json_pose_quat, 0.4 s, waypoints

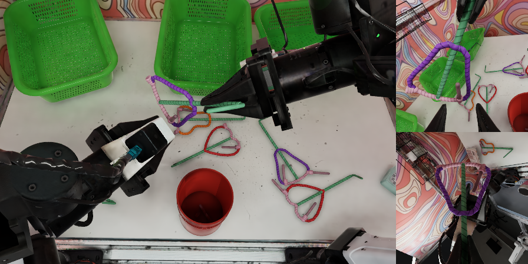R 183 -16 381, -8 90 -43, -56 -40 -73, 7. L 180 62 303, 72 -65 -26, -68 -59 -43, 33. Camera -16 15 690, 45 -3 -89, -1 -100 3
{"right": {"position": [0.183, -0.016, 0.381], "rotation": [0.500, -0.814, 0.228, 0.191], "gripper": 0.007}, "left": {"position": [0.180, 0.062, 0.303], "rotation": [0.081, 0.655, -0.447, 0.604], "gripper": 0.033}}

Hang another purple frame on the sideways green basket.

{"right": {"gripper": 0.005}, "left": {"position": [0.190, 0.047, 0.311], "rotation": [0.101, 0.651, -0.447, 0.606], "gripper": 0.034}}
